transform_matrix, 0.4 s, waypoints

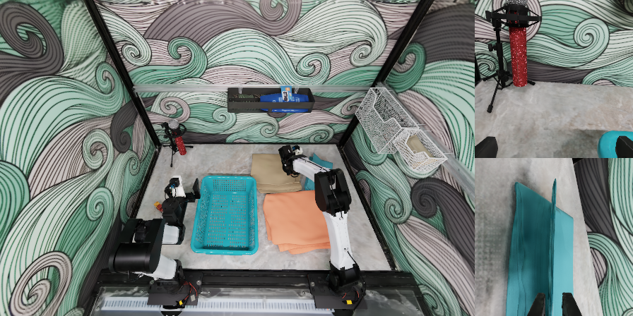R 524 -311 65, 39 -78 -48, -22 -59 78, 15. L 367 301 154, 100 -3 -4, -3 -100 9, 94. Camera -105 63 881, 64 1 -77, 1 -100 -1
right matrix: 0.893 -0.220 0.393 0.524 0.200 -0.589 -0.783 -0.311 0.404 0.777 -0.482 0.065; gripper: 0.015
left matrix: 0.039 -0.026 0.999 0.367 0.088 -0.996 -0.030 0.301 0.995 0.089 -0.036 0.154; gripper: 0.094

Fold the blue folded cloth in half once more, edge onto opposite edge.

right matrix: 0.881 -0.240 0.407 0.504 0.163 -0.654 -0.739 -0.290 0.443 0.717 -0.537 0.097; gripper: 0.038
left matrix: 0.039 -0.026 0.999 0.367 0.088 -0.996 -0.030 0.301 0.995 0.089 -0.036 0.155
